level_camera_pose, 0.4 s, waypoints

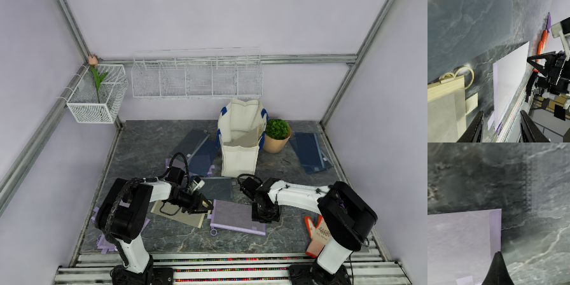R 211 884 312, 15 99 -1, 98 -15 -13, 0. L -22 854 346, 83 54 -12, 53 -84 -7, 41. Camera 900, 0 78 63, 100 0 0
R553721328515599499598485487000 L494713336583554488553416493041

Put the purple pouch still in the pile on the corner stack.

R553723328515599498598485486000 L497716335584554488553416493042
